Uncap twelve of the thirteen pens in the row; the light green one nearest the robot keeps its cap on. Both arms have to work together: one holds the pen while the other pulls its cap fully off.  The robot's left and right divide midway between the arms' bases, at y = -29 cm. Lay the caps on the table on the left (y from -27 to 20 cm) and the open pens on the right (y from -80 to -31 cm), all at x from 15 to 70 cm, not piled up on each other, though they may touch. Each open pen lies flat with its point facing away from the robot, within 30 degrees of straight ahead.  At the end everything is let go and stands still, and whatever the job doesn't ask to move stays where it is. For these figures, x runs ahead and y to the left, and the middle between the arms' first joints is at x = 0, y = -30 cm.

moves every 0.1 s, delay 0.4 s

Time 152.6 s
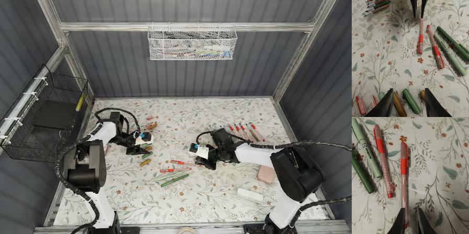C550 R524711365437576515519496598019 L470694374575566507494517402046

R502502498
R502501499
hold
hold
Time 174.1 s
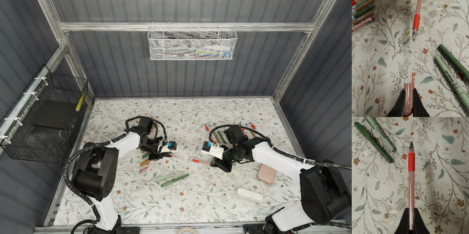C550 R543702357451586512536508593008 L489702369568573509492519402012

R498495542508520500493 L476494489498485496490
R497493549509523501493 L476493490498483494490
R498493542508519500493 L479495490498486495490
R498494545509521500493 L478495488498485494490
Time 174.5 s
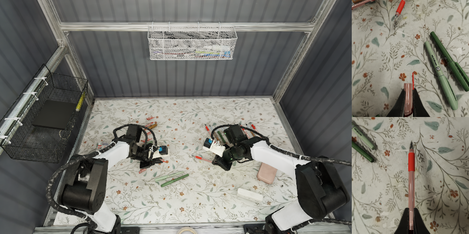C550 R544705363455588517550509586008 L481704361567573514506513401012

R498493548509524501493 L477495487498484493490
R498492541508519501493 L482496488498487494490
R498492545509521501493 L481499487498486493490
R498492548510524501493 L481503487497485492490
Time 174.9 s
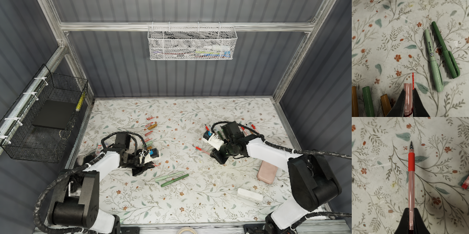C550 R543706373458586528565506576008 L474704357565572522522510403012

R497495556511528501493 L481515485496483492490
R496499557511529502493 L486519491497484493490
R497507549511529502493 L495516499500491494490
R498514542511528502493 L498511505503495496490
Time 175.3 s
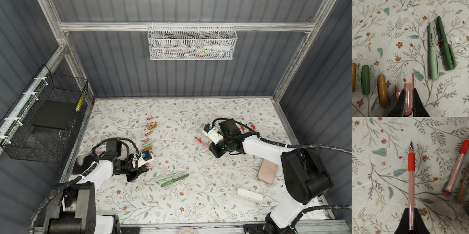C550 R543707384464585539578504562008 L466706352564571530539504408012

R499514530510521501493 L499503509505498497490
R499510523509514501493 L501499507505499497490
R501502516508509500493 L501496506504500498515
R502500510506506499493 L501496504503500498515
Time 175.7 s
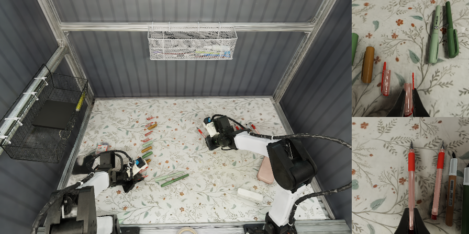C550 R542713396475583550591503541008 L462714347562571534551497414012

R502499506504504498514 L502481504503503498513
R502500505503503497511 L503467504503506498500
R502500504503503497509 L502461505504508498500
R500483502503499497500 L505458510506514499500
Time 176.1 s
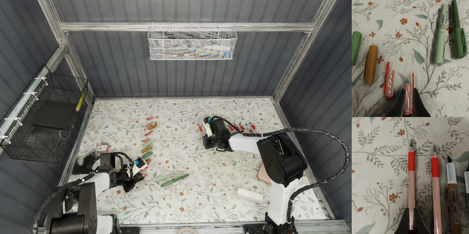C550 R541716400477580556594504533008 L462715349562570537552499415025

R498467498503494498500 L508463509505520500500
R492462490503485499500 L513471514505525500521
R486457484504478500500 L516477519506528500521
R481463479504473501500 L519484521506529500511
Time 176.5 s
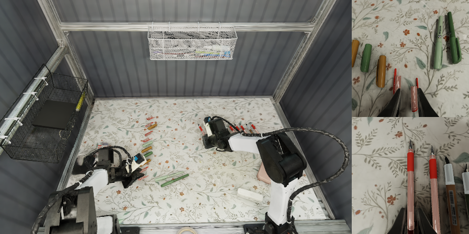C550 R542716401479579557595502532019 L462706352564568537548503412026

R479476472503470500500 L520486524508530500500
R479488466501469499500 L519486525508529500500
R478494462501468499500 L519486525508529500500
R476492463502467500500 L514489512506521500500
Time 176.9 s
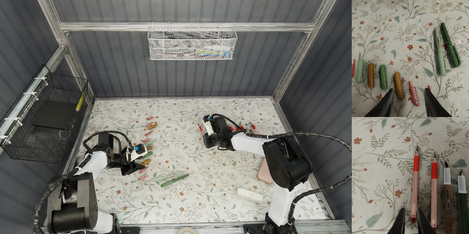C550 R540707398471578556590501544019 L464699361570567525526509404046

R475489464503467501500 L510492499503514499500
R475487464503467501500 L505494489499507498500
R475488463503467501500 L504494492499505498500
R476490461502467501500 L504494495499503498500
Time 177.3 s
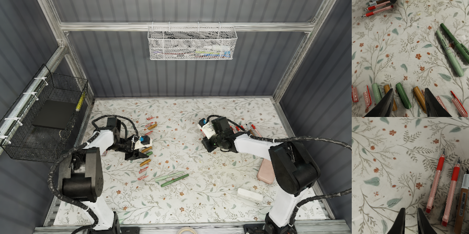C550 R534707389459579545575501567019 L469696373573567512500518402046

R477491460502467501500 L504493496499503497500
R478491460502467502500 L504494497499502498500
R479490460502467502500 L503496498
R479489460502467502500 L502499499
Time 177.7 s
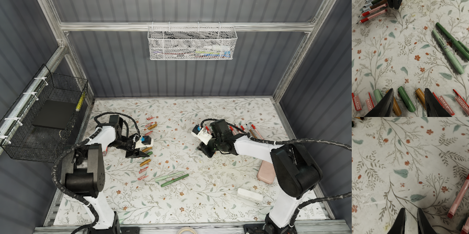C550 R528706381447578533553500585019 L470696371573567509495518402046

R478489461502467502500
R477488462502467503500
R477488463501468503500
R479493462500468502500
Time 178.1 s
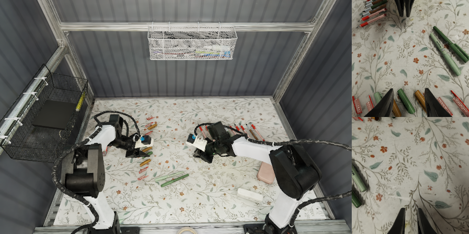C550 R522707370441579517527499596019 L471695370575566507493518402046

R481498462499469502500
R488499469498476502500
R490501472498478502500
R491501476498480502500
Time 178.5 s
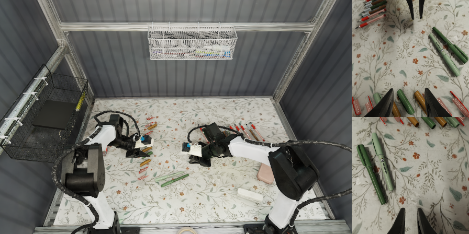C550 R515705361437578502498496600019 L471695371575566507493518402046

R490501477499480502500
R491500479498483502500
R494500483498487502500
R496501486498491502500
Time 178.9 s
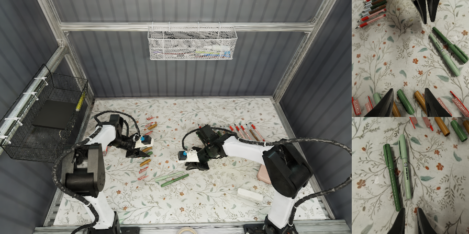C550 R512707355439578489478496597019 L471695371575566507493518402046

R497502488497492502500
R496503488497493502500
R496505488497493502500
R496503489497494502500
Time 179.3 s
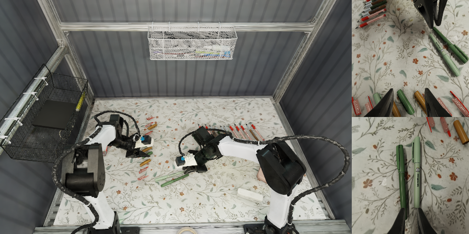C550 R510709352441579483467496594019 L471695371575566507493518402046

R496500490498495503500
R497498491498496503500
R498497491497496502500
R499497490497496502500
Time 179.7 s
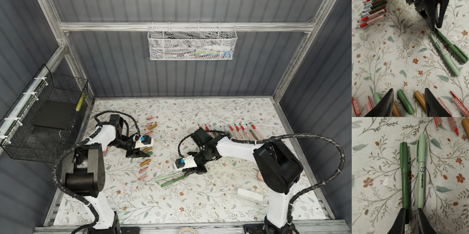C550 R510712351442579480464496593019 L471695371575566507493518402046

R499497489496496502500
R499497489496496502500
R499498490497497501500
R500499493497498500500
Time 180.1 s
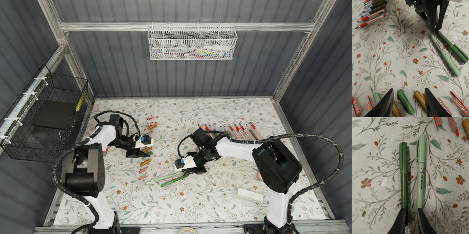C550 R509712351441579481463495593019 L471695371575566507493518402046

R501500496
R501500499
hold
hold
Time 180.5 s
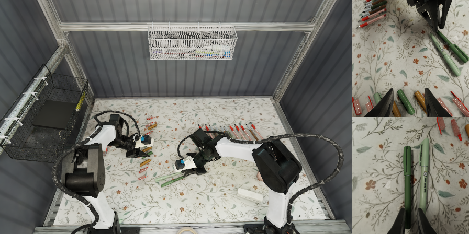C550 R509711349441577477461497592019 L471695371575566507493518402046

R500500502
R499499503
R499499503
R499499503
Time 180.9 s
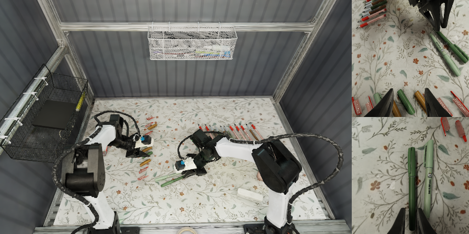C550 R509711348441577476460498592019 L471695371575566507493518402046

R500499502
R500499502
hold
R500503501500500500509
R500506501499500499509
R500510501499500498505
R500511501498500498500
R500511500498500498495
R500511501499500498495
R500507500499500499494
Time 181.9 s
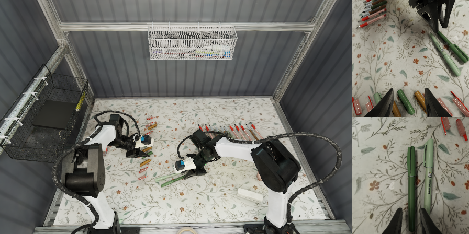C550 R509713348442577475460500592027 L471695371575566507493518402046

R500504501500500500494
R501503501500500500494
R501503500500500499494
R501503500500500499494
